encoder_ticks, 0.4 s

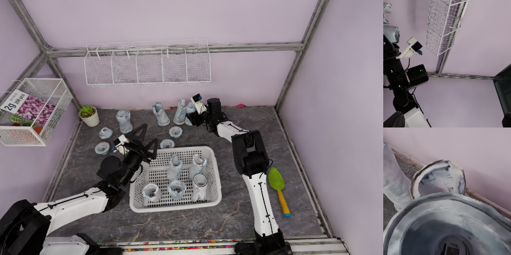R joints 15 141 106 9 -25 -8, 628 -69 104, 69 61 -40, 65 -76 -5, 58. L joints -33 77 29 58 -5 -99, 349 94 284, 87 -47 17, -6 24 97, 88. Camera -116 -50 876, 64 -1 -77, -3 -100 -1
2216,3656,3258,2156,1766,1955,58,1671,2919,2374,2703,1989,917,88

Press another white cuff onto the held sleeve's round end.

2197,3687,3275,2187,1820,1957,17,1671,2919,2374,2703,1989,917,89
